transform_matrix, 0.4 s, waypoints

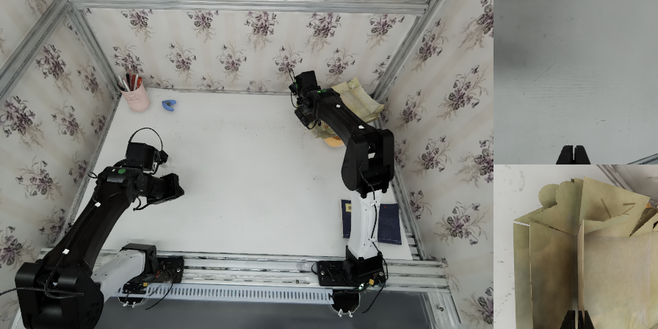R 536 -225 115, 55 -30 -78, 36 -76 54, 1. L 208 218 111, 27 -41 -87, 10 -89 45, 0. Camera -118 15 832, 51 0 -86, 2 -100 1
right matrix: 0.754 0.359 0.550 0.536 0.579 -0.760 -0.297 -0.225 0.311 0.542 -0.781 0.115; gripper: 0.001
left matrix: 0.957 0.098 0.272 0.208 0.207 -0.889 -0.409 0.218 0.202 0.448 -0.871 0.111; gripper: 0.000

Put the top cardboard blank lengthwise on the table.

right matrix: 0.736 0.288 0.613 0.527 0.627 -0.632 -0.456 -0.214 0.256 0.720 -0.645 0.150; gripper: 0.000
left matrix: 0.957 0.099 0.274 0.209 0.209 -0.889 -0.407 0.218 0.203 0.447 -0.871 0.111
